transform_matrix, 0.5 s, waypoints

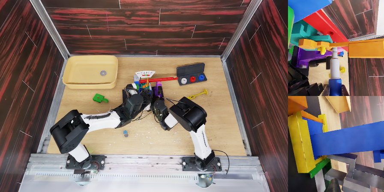R 388 -13 54, 86 47 -21, 31 -14 94, 0. L 335 -33 168, 80 -51 -32, 5 -48 88, 15. Camera -137 -15 981, 49 2 -87, 2 -100 -1
right matrix: -0.412 0.308 0.857 0.388 0.873 -0.135 0.469 -0.013 0.261 0.942 -0.213 0.054; gripper: 0.000
left matrix: 0.604 0.051 0.795 0.335 0.715 -0.476 -0.512 -0.033 0.352 0.878 -0.324 0.168; gripper: 0.015

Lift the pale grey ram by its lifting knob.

right matrix: -0.411 0.308 0.858 0.388 0.874 -0.136 0.467 -0.013 0.261 0.942 -0.213 0.054
left matrix: 0.601 0.055 0.798 0.334 0.716 -0.481 -0.506 -0.026 0.356 0.875 -0.328 0.167; gripper: 0.000
